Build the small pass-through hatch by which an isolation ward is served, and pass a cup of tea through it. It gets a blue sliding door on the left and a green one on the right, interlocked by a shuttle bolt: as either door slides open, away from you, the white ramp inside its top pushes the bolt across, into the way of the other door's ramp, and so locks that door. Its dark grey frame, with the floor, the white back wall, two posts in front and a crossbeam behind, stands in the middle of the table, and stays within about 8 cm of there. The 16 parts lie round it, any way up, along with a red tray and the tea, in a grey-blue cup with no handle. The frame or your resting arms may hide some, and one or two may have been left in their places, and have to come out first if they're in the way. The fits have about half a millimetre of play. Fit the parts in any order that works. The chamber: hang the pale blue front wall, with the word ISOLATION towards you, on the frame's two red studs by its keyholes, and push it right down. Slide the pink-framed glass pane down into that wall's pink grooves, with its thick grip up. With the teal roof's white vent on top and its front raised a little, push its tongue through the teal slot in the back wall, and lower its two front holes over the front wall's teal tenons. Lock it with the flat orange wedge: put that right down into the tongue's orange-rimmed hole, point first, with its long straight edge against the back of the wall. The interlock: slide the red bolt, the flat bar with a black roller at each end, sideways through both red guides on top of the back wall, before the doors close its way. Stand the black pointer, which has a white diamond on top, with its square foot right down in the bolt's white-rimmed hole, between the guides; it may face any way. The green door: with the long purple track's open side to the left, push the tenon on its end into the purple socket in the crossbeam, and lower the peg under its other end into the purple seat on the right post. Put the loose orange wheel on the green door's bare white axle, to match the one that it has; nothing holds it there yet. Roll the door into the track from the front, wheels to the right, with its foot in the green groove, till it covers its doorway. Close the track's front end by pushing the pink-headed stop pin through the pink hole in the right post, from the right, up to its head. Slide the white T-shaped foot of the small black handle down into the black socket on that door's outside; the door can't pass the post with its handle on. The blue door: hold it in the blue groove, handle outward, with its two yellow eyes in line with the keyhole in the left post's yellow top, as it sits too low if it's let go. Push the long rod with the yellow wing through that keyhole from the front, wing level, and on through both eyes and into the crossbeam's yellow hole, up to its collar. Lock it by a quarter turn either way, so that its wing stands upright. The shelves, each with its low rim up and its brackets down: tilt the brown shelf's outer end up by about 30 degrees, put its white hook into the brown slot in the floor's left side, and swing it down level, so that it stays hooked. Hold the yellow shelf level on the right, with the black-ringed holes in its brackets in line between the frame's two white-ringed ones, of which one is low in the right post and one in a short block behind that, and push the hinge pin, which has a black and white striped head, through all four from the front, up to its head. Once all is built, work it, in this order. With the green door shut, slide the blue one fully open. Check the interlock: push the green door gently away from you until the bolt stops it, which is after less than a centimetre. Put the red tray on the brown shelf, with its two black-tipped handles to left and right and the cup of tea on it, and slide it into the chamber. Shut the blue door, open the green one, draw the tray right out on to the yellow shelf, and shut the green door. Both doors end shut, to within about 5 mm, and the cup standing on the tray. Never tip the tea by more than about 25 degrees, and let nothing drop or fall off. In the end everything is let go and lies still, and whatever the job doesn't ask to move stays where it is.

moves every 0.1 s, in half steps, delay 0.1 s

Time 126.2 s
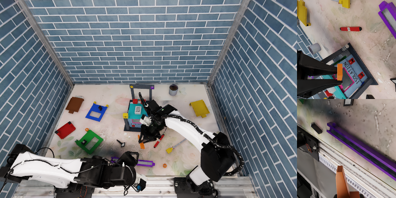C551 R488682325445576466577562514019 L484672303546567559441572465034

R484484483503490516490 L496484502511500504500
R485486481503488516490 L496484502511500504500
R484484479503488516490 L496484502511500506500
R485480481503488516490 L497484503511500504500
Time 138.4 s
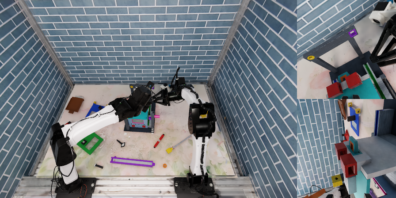C551 R506677393404527495528596491033 L492654379517552584585535461008

L500480529504490485493
L503480525503492488493
L505480520504496489493
L505482515504498494493
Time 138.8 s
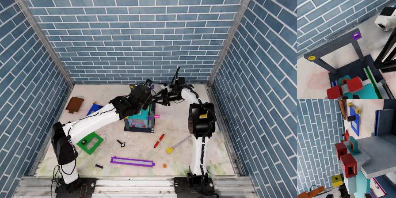C551 R506677393404527495528596491033 L491653381516551584588531465007

L504484514504498494493
L504484514505500496493
L504484514
L505486511
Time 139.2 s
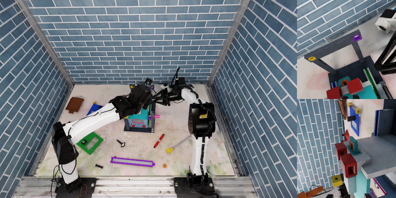C551 R506677393404527495528596491033 L491652381516551585589530465007

L504490509
L504494505
L503498503
hold
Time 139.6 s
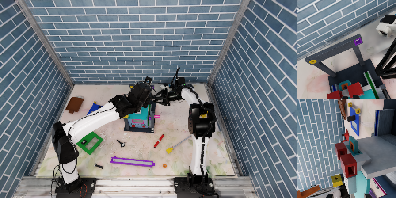C551 R506677393404527495528596491033 L492651382517549585589530466007

hold
hold
L494498511499494494493
L489498525499488487493
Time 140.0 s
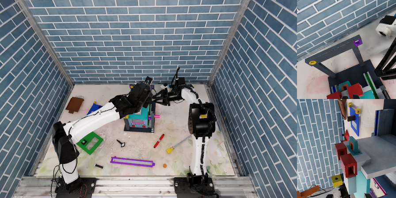C551 R506677393404527495528596491033 L492651383516549586589529466007

L488498527498486486493
L490500522498488486493
L495500513499490487493
L495500509499492487493
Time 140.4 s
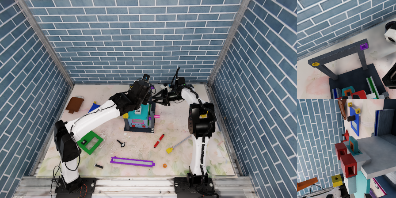C551 R506677393404527495528596491033 L490652387514549586592525471007

L496498511499492487493
L495498513500490489493
L493500514500490489493
L495502513500492489493
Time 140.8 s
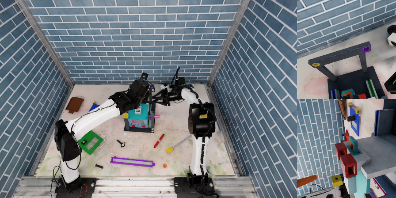C551 R506677393404527495528596491033 L490651389513548587594521474007

L492502512498490490493
L493502514500490489493
L493504514500490489493
L492506512498492490493
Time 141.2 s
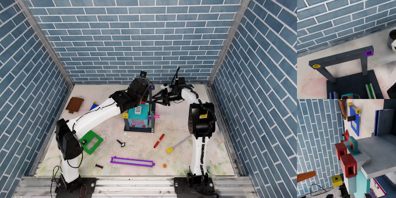C551 R506677393404527495528596491033 L489651391512548587596517477007

L491504513498490490493
L493506514498490490493
L492506512500492489493
L492506512500492489493
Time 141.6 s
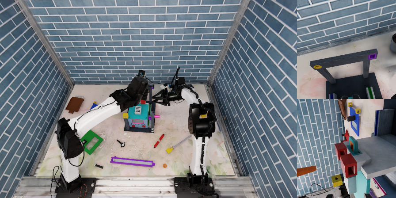C551 R506677393404527495528596491033 L488652393511548587597513481007

L492508512500492489493
L492512512498490490493
L494518511498492490493
L494520511496492491493
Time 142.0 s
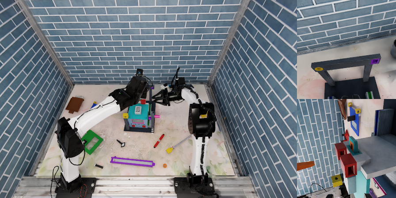C551 R506678393404527495528596490033 L486652396509547588598509485007

L492518512498492490493
L492520512498490490493
L492524512498490490493
L492530512498490490493
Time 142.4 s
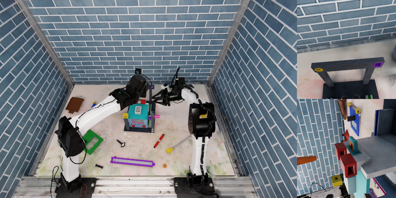C551 R506678393404527495528596490033 L485653398508546588599504489007

L492536510497492493493
L491542509496492495493
L494544505497494497493
L496544502497496497493
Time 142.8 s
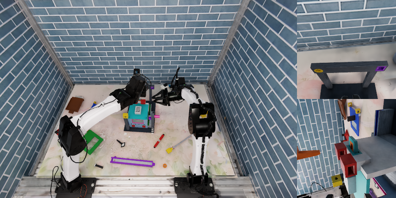C551 R506678393404527495528596490033 L484656400507546589600501491007

L497542497
L498536496
L498532496
L498530496
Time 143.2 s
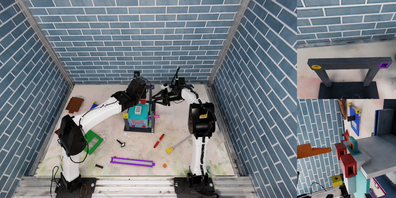C551 R506678393404527495528596490033 L484660400507546588600501492007

L499532494
L500532491
L500526491
L500526491
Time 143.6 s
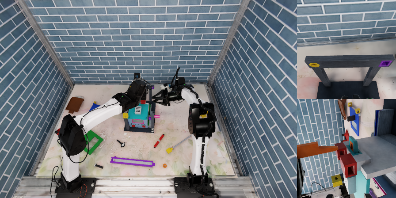C551 R506678393404527495528596490033 L485663400507546588600501492007

L500526491
L500530489
L500524489
L500518489
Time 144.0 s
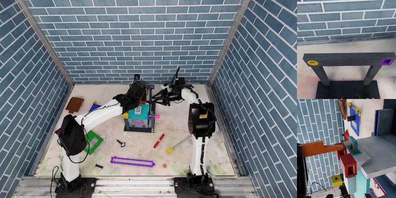C551 R506678393404527495528596490033 L484665400507546588600500492007

L500512491
L500514491
L500514489
L500514489
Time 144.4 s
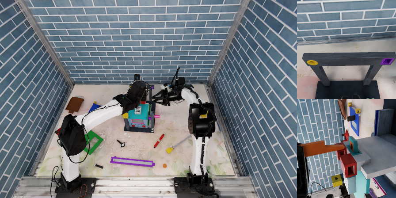C551 R506678393404527495528596490033 L485665400507546589600500492007

L498512490
L498504495
L497498497
L497496497
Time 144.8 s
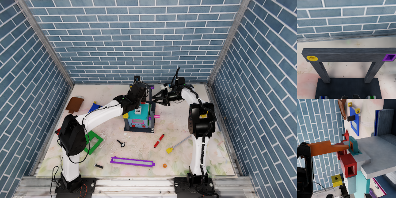C551 R506678393404527495528596490033 L484667400506547588600500493007

L498496496
L498496496
L499494498
L499494498
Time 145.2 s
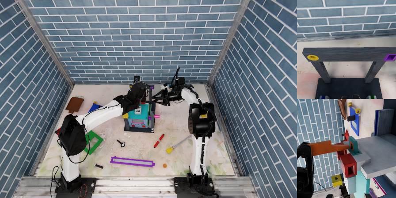C551 R506678393404527495528596490033 L484667400506547588600500493007

L501494497
L501494497
L501494497
L499494498
L499496498
L499496498
L499494498
L499494498502502499493
L499494498
L499494498
L501496502
L503502503
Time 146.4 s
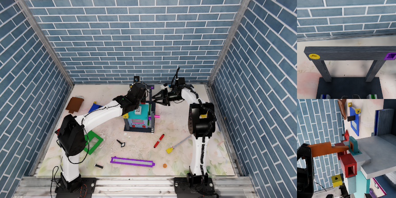C551 R506678393404527495528596490033 L483667399506547588600500493007

L503508503
L503510501
L503512501
L503512503
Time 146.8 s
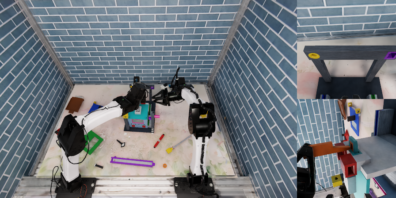C551 R506678393404527495528596490033 L483669399506547588600500493007

L503506503
L503502503
L503502503
L503500503
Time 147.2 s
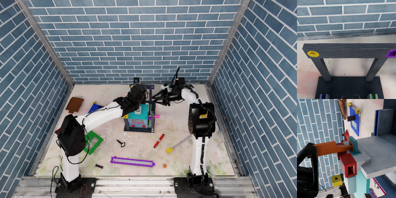C551 R506678393404527495528596490033 L483669399506547588600500493007

L503500503
hold
hold
hold
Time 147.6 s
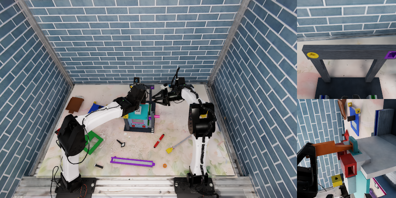C551 R506678393404527495528596490033 L484669399506546589600500493007

L502504499
L502504499
L500504500
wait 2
L502508499
L502514499
L501520497
L501528497
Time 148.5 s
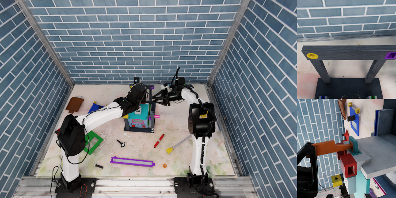C551 R506678393404527495528596490033 L483670399506545589600500493007

L502532495
L503526497
L504516500
L503514501
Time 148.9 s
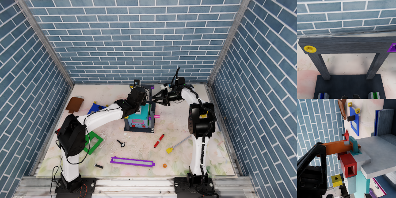C551 R506678393404527495528596490033 L483673398507546588600500492007

L503516501
L503520501
L503520501
L504516500
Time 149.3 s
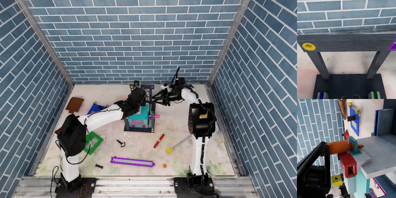C551 R506678393404527495528596490033 L483675398507546588600500492007

L504514500
L503512501
L503510501
L503512501
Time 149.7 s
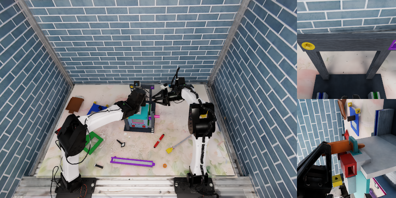C551 R506678393404527495528596490033 L483675398507546589600500492007

L503510501
L503510501
L503510501
L503510501
L501510502
L503508501
L502504499
hold
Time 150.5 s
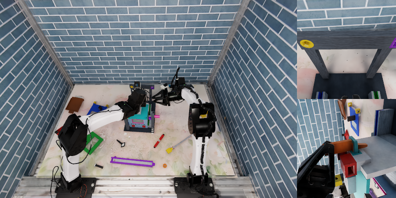C551 R506678393404527495528596490033 L484676398507546588600500493007

hold
L500500500500500500515
L500500500500500500515
L500500500500500500512
hold
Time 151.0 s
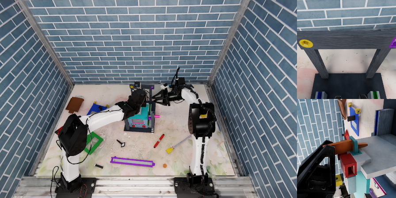C551 R506678393404527495528596490033 L484676398507546588600500492021

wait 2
R514500507500504500500 L495492489
R530500513500508500500 L495486474
R556500523500514500500 L491474451
R575498530500520500500 L489458432
R566498525500518500500 L486442434
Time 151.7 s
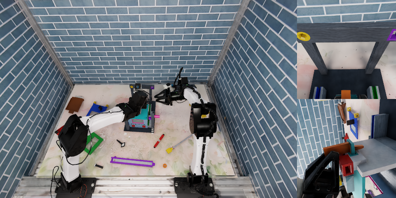C551 R514678396404527502527596488033 L485678393507548588600501491021

R562498520502516499500 L483434429497502497500
R556496516502514499500 L477434425493506499500
R558494517502514499500 L474442418487510501500
R555494515502512499500 L479454406479518507500
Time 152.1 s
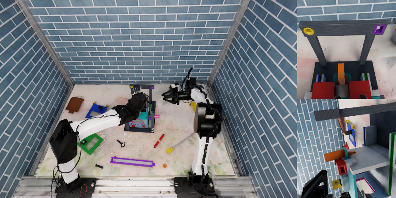C551 R525678400404527511526596485033 L484669383510549587599499488021

R547494512502510499500 L489468398472526511500
R527494507502506499500 L491484416474524512500
R511492504 L500494417473528512518
R501492502 L508496415472530515518
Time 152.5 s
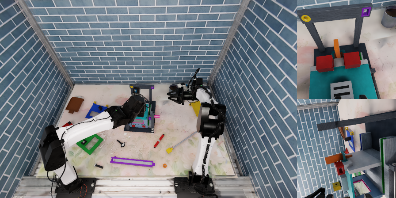C551 R531678401405527515525595483033 L484667372517559579597502478029

R499492503 L521496411470534516510
R499494503 L530494412469536514500
R499494503 L529500428472532515500
R499494503 L524514441472526517500
